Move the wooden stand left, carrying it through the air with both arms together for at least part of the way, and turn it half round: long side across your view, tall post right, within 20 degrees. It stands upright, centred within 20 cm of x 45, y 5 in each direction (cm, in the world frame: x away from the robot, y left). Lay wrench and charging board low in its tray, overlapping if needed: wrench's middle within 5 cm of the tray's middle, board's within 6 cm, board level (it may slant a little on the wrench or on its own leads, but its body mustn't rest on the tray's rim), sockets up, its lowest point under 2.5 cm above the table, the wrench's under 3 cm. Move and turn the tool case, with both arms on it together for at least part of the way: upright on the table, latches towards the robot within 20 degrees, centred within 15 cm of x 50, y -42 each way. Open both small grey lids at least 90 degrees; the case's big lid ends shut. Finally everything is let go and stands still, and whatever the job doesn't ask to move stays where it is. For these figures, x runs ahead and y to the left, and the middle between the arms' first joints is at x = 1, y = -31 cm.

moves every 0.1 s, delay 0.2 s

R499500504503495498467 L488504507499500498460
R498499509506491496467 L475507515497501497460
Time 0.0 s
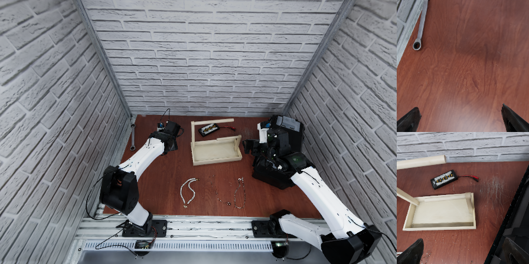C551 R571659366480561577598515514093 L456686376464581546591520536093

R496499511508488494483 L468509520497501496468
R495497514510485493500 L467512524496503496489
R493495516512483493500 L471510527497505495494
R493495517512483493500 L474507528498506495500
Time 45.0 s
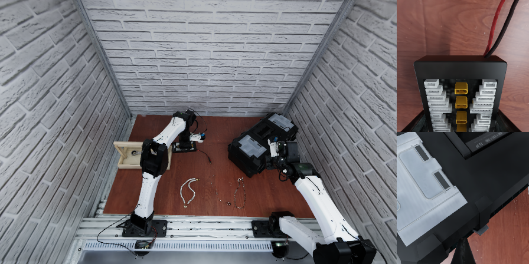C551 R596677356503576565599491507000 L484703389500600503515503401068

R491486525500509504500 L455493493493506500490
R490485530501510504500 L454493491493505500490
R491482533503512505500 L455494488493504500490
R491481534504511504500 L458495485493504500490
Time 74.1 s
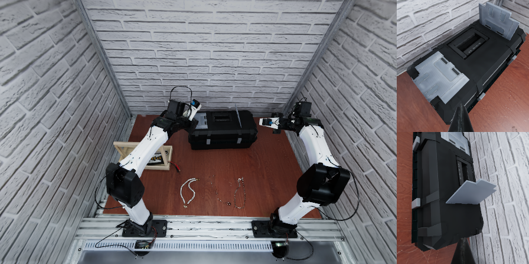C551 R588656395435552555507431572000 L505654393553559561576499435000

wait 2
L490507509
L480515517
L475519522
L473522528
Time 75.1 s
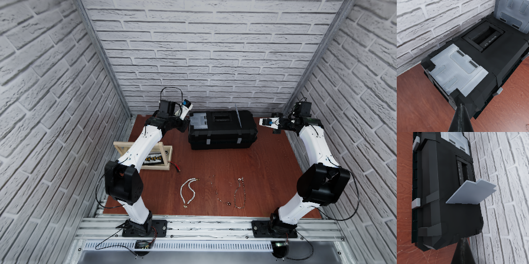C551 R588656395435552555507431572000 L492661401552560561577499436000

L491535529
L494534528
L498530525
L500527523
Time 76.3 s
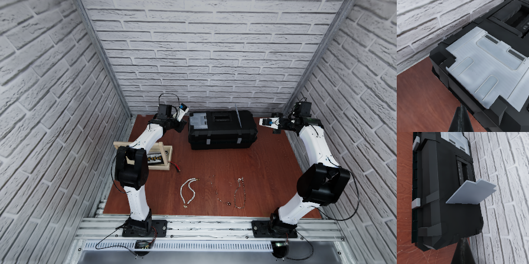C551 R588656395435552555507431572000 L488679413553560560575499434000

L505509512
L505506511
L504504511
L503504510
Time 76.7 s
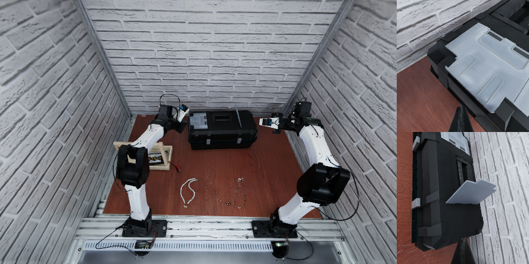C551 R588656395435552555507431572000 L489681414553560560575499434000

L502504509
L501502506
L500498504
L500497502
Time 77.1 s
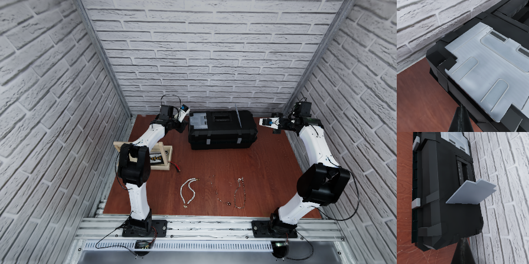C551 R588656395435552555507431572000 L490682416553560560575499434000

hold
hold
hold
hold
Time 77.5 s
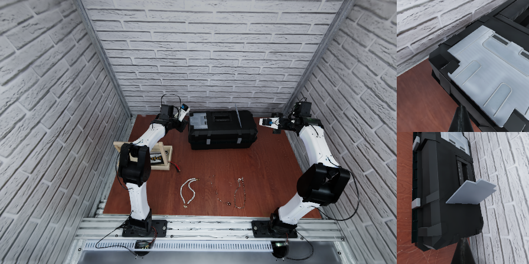C551 R588656395435552555507431572000 L490682417553559561576499435000

L505502499
L510503499
L515503500
L517503501
L514501502
L515498501
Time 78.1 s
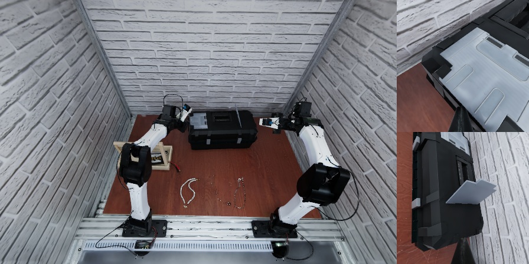C551 R588656395435552555507431572000 L493682417552559561576500435000

L516494499
L516490497500503499500
L516486495499504499500
L516485494499504499500
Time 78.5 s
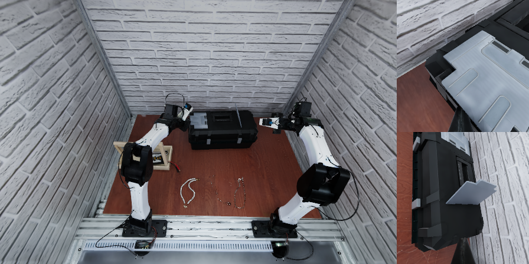C551 R588656395435552555507431572000 L494680419550560563578501438000

L516484493498504499500
L515485491497504499500
L515486491496504499500
L515486492495503499500
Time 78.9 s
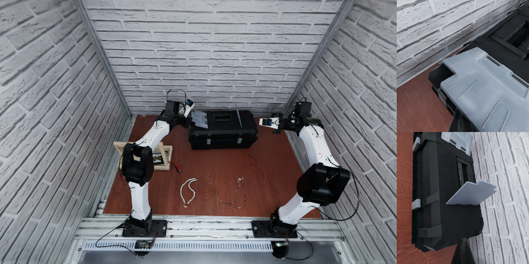C551 R588656395435552555507431572000 L497673419551557564577503436000

L522487494495502500500
L528488494495501500500
L530493494494501501500
L529498495494500502500
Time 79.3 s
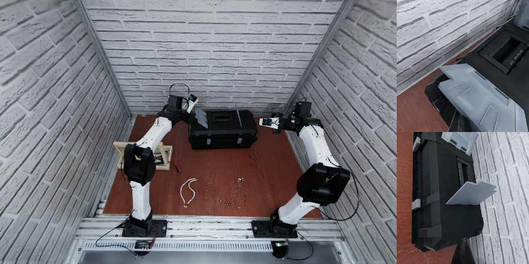C551 R588656395435552555507431572000 L504664420553555564576502435000

L526505496494499502500
L525510497494498502500
L524514497494498502500
L524515499495498502500
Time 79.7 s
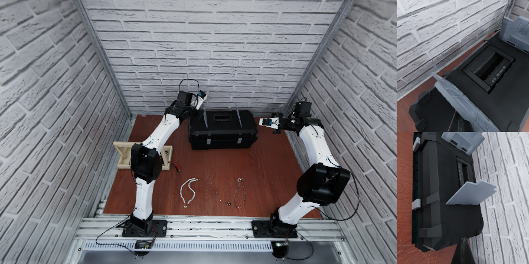C551 R588656395435552555507431572000 L515660419554556563575502434000

L518515499495498502500
L512514499496498502500
L490509493496499502500
L471505488497499502500
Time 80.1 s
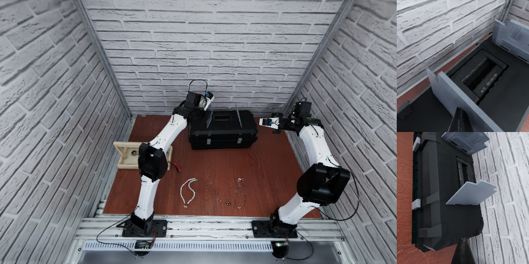C551 R588656395435552555507431572000 L523662419554557562575501434000

L466503485497499502500
L463488478
L465471473504501498500
L475471474505503498500
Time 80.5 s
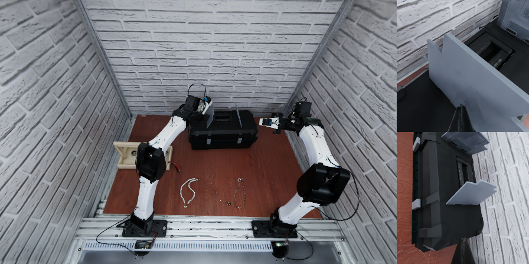C551 R588656395435552555507431572000 L516669416550563559577498436000

L481471470505503498500
L485477469504503499500
L486485466502503500500
L489487475
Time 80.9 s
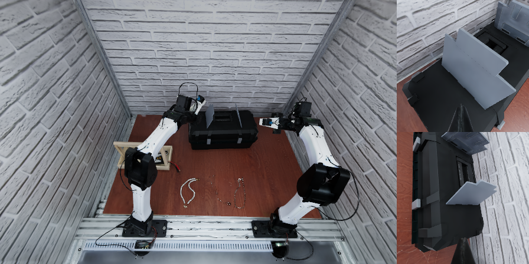C551 R588656395435552555507431572000 L510661407552560561577499436000

L491487478
L491491480
L491494479
L492492480
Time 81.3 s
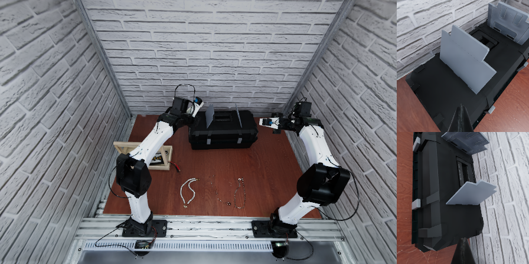C551 R588656395435552555507431572000 L507658401552560561576499435000

L492491482
L493493483
L493495484
L493496484
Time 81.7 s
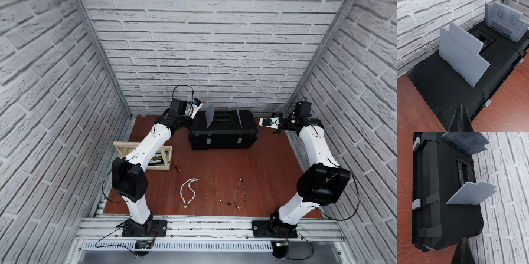C551 R588656395435552555507431572000 L506656398553559561576499435000

L493496483
L494497485
L494499487
L495501489
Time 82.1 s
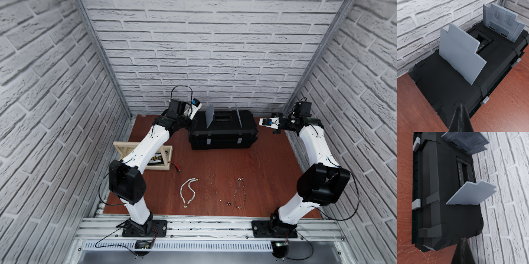C551 R588656395435552555507431572000 L505655396553558562576500435000

L496502490
L496502490
L496501490
L496501491
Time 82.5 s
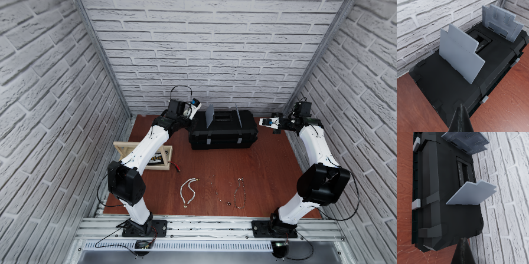C551 R588656395435552555507431572000 L505655395553558562576500435000

L497500494
L498500498
L498502500
L499502501
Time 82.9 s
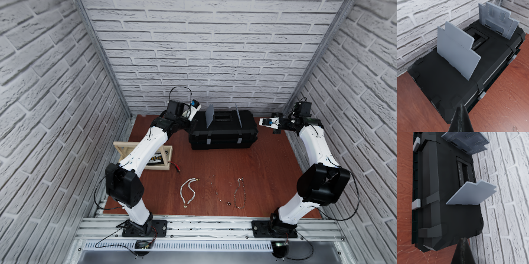C551 R588656395435552555507431572000 L504654393554559561575500434000

L499502501
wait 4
R500500500500500500540 L500501501500499500540
R500500500500500500540 L500501501500499500540
R500500500500500500540 L500500501500499500540
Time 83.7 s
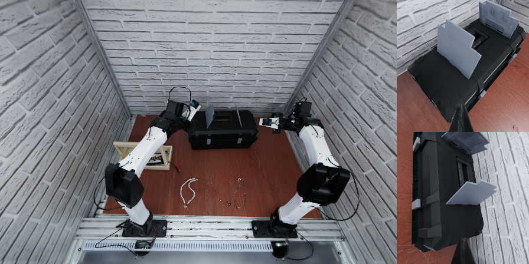C551 R588656395435552555507431572014 L504655393553559560575500434014

R500500500500500500540 L500499501500499500540
R500500500500500500540 L501499501500499500540
R500500500500500500527 L500499501500500500528
R500500500500500500511 L500499501500500500511
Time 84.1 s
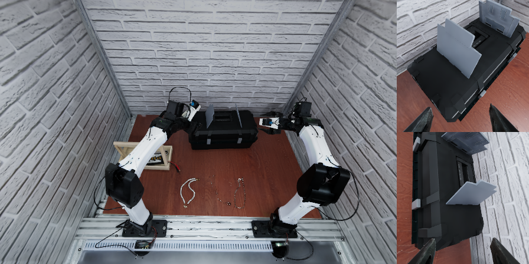C551 R588656395435552555507431572081 L504655393553559560575500434081

hold
hold
hold
hold
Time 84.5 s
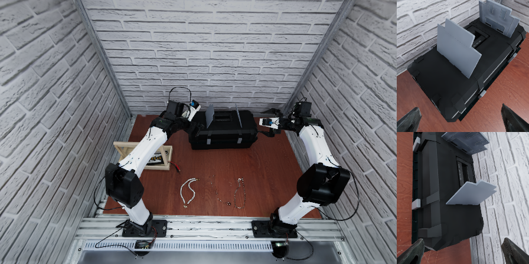C551 R588656395435552555507431572092 L504655393553559560575500434092

hold
hold
hold
hold
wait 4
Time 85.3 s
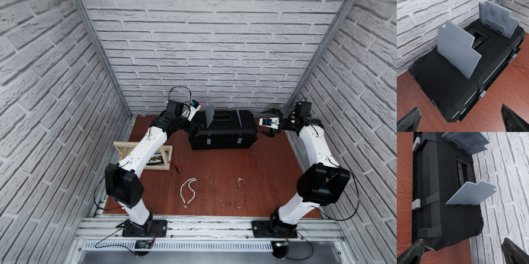C551 R588656395435552555507431572092 L504654393553559560575500434092

hold
hold
hold
hold
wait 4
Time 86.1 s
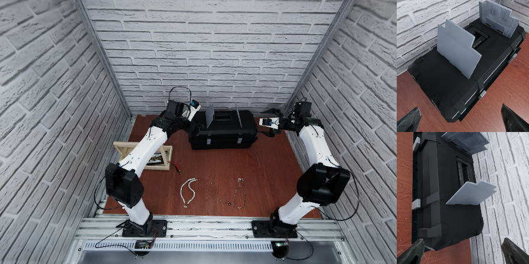C551 R588656395435552555507431572092 L504655393553559560575500434092

hold
hold
hold
hold
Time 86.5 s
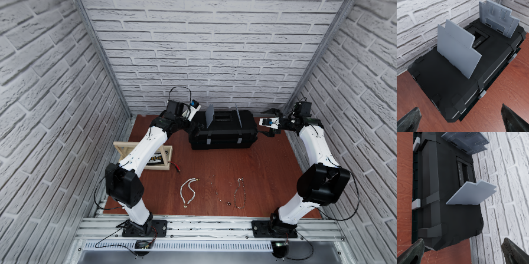C551 R588656395435552555507431572092 L504655393553559560575500434092

done
